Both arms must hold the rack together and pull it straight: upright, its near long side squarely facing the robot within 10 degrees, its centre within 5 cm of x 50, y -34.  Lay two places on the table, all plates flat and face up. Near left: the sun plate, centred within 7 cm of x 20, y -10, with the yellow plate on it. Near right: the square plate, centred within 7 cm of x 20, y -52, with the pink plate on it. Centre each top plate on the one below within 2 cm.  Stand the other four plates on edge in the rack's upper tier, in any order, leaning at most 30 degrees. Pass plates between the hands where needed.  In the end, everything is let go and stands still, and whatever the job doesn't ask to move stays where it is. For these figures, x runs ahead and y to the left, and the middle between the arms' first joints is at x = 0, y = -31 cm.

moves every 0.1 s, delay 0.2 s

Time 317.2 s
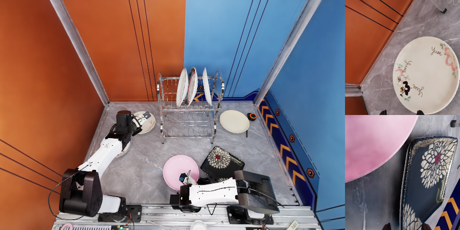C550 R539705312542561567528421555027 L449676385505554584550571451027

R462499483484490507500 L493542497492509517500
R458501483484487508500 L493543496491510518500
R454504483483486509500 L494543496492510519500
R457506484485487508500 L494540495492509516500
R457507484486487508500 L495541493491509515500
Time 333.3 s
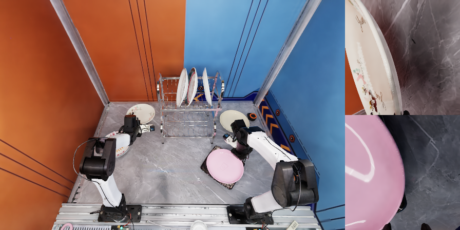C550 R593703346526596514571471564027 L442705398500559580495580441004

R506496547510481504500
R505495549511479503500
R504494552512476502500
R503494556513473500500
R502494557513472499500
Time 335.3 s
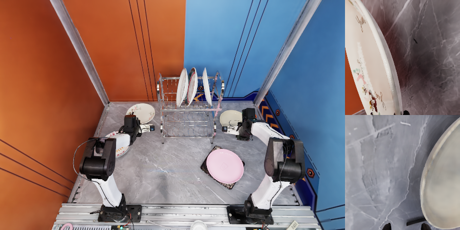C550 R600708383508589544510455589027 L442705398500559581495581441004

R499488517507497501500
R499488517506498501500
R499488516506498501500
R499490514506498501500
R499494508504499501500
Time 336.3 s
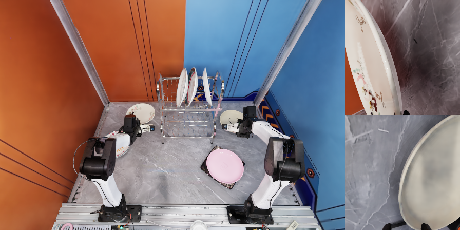C550 R600705388505586551507449586027 L442705398500559581495581441004

R501510503 L501493499500498497497
R501520506 L502486497501496494497
R502528508 L503473494502493488497
R502532508 L503461491503490484497
R502529506 L505448489505488481497
R502526505 L506444488505487479497
R501519501 L506457490504489482497
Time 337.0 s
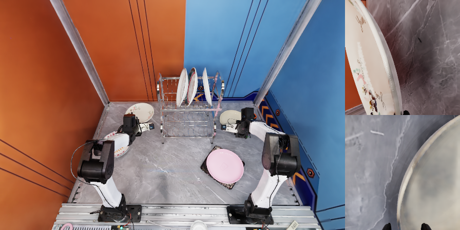C550 R600714392505586551507449586027 L442698397499558582508581442004

R500516499 L507460489503490481497
R500514498 L508458488503490480497
R500513497 L508459489503491483497
R499513495 L510450489505491482497
R500510495 L511445490507491481497
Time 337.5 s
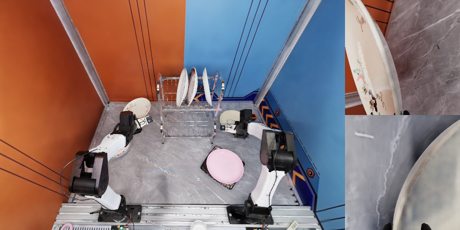C550 R601718395505585552507448585027 L445685392501555583532579447004

R499509495 L510447489507492482497
R500509495 L510446487507493483497
R499508494 L511446486507493483497
R499508494 L513445484507493483497
R499506494 L510456488506495487497
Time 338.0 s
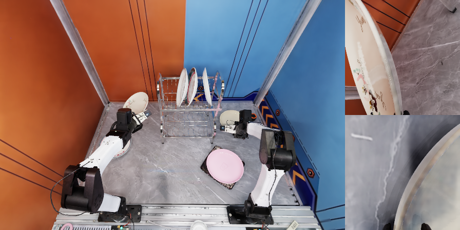C550 R601719395505585552507448585027 L449670387504550587551574455004

R499506494498500500474 L511455487506496488497
R499506494498500500474 L512455486506497488497
R500506494498500500490 L515450482506497487497
R500506494 L512455486507498489497
R499505494 L512452485508498489497
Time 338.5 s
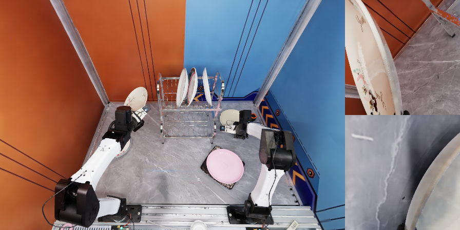C550 R601719395505585552507447585004 L455658382507546589562567460004

R499505494 L512452483508498489497
R500504494497500500497 L516450479507499488497
R500504494497500500497 L512456483507499490497
R499504494497500500497 L511454482507500490497
R499504494 L511454481507500490497
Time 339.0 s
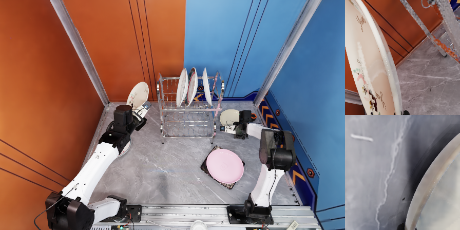C550 R601720395505585553507447585004 L461645376513539591570561464004

R500504494 L516452477507501489497
R500504494 L512459481507501491497
R500498495 L512457480507502490497
R500492496 L512457479506502490497
R500486498 L517454475506503489497
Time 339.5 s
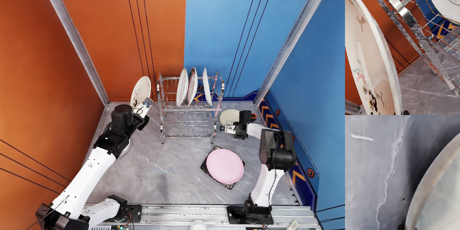C550 R601720395505585553507447585004 L466634370519532593575556465004

R500486498 L513460479506503491497
R500471497 L515454473507504489497
R500457497 L519448468507506486497
R500459499 L523447464506507485497
R501465504 L522446463506508484497
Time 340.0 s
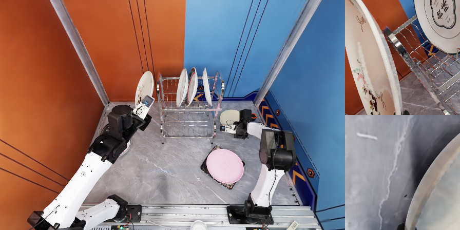C550 R601718393505588548507452588004 L473622361528525593579549463004

R501469512507500500497 L516451466505507485497
R501471516508500499497 L506466478503503490497
R502471516508500499497 L507469479500503489497
R502472517509500499497 L510469477498504487497
R502474517509500499497 L514468474498506486497
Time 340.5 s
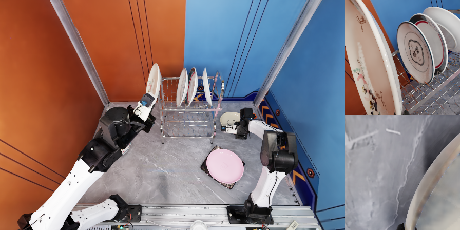C550 R600715389504590542507457590004 L481607349542515590581538456004

R502476518510500499497 L517470476494507483497
R501480516509500499497 L519477481490506481497
R501487512507500500497 L521485490485505481497
R501494508504500500497 L523491497482504481497
R500498506 L520497516483502484497
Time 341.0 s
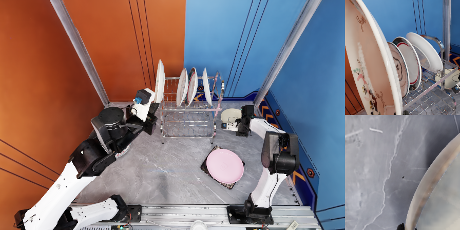C550 R601709392505588548507452588004 L488595340553512584582517446004

R500499504 L517499529485502487497
R500500503 L514499531488502490497
R500502501 L507497535493502493497
R500502500 L504494534497503496497
R500502500 L501490537501504497497
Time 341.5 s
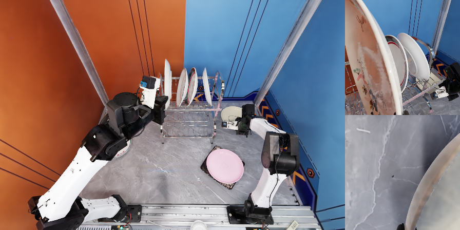C550 R601708394505587550507450586004 L494596350554520582584496446004

R500503500 L503487524503504497497
R500503500 L504491524503504497497
R500503499 L505491522504504497497
R500503499 L505489525505504497497
R500503499 L503489526505503497497
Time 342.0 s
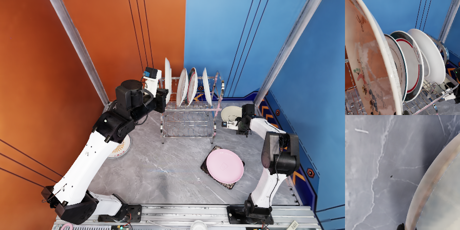C550 R601708394505586550507450586004 L495600364555526580583491446004

R500503499 L502485516506503497497
R500503499 L503483511507503496497
R500503499 L502481508508503496497
R500503499 L502482509508502496497
R500503499 L501487511507502497497
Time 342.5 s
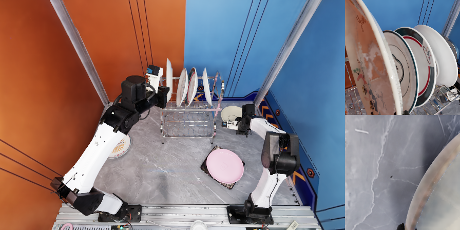C550 R601708394505586550507450586004 L495604371554527579584490446004

R500503499 L502492511505502498497
R500502499 L502495511504502499497
R500502499 L503497511504502499497
R500502499 L503496511504502499497
R500502499 L502494508504501499497
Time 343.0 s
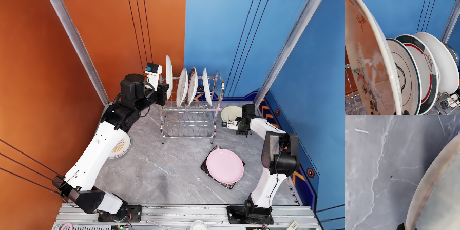C550 R601708394505586550507450586004 L495603374555525580583489445004

L502493506504501499497
L502493504504501499497
L501492504505501499497
L501492504505501499497
L501492504504501499497
L501494503504501500497
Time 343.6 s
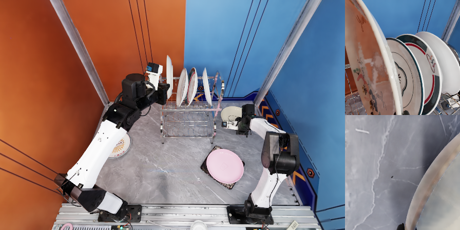C550 R601708394505587550507450586004 L495603376556524580583489445004

L501496502
L501497501
hold
hold
hold
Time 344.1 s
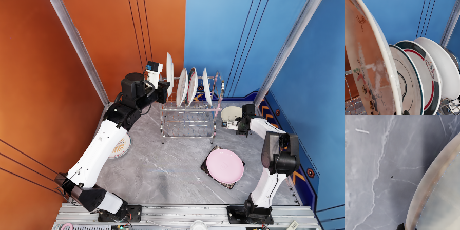C550 R601708394505587550507450586004 L495602376556521580582491444004

hold
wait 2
L499508505498500499497
L499517510497500499497
L499527512496500499497
L501535513495500500497
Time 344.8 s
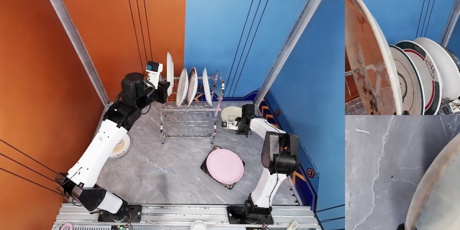C550 R601708394505587550507450586004 L495602377557521580582491444004

L503536509494501499497
L503531506494501498497
L503523503495501497497
L502518502497500497497
L501513501498500497497
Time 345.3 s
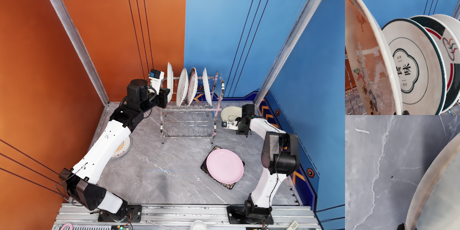C550 R601709394505587550507450586004 L495616381556528578583489445004

L501511499
L500505498500500497524
L500500497500500497524
L499503496498500498517
L497518494492499501500
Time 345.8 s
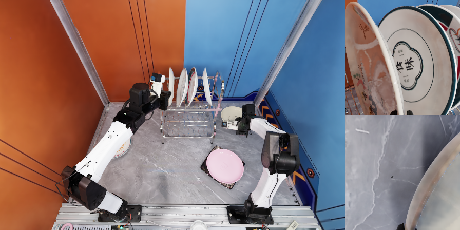C550 R601709394505587550507450586004 L496616383557522579582489444026

L497527495488499503500
L497532495487499503500
L494532490486499504500
L490531485486499504500
L487523481488500504500
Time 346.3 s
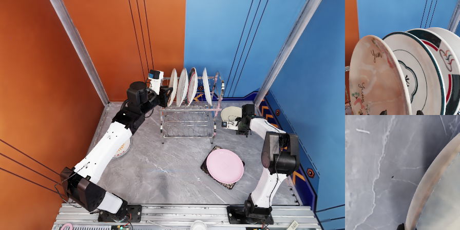C550 R601709394505587550507450586004 L495615382558519579582489443026

L485517478490500503500
L480516472490500503500
L477518467489499504500
L473531470485496507500
L471543475483493510500
